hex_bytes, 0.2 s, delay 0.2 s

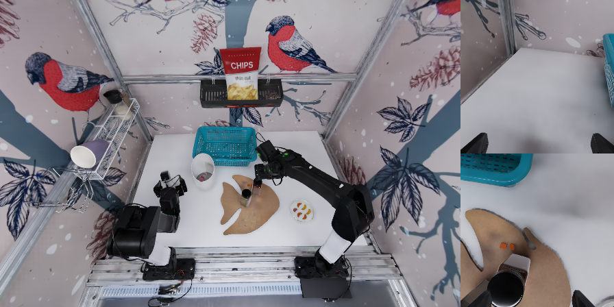R 162 731 477, -4 91 42, 100 0 9, 66. L -292 774 470, -31 22 93, 95 1 31, 87. Camera 891, 0 77 63, 100 0 0

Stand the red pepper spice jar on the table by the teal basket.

8257B381180E8027F73E9800800800800800800000
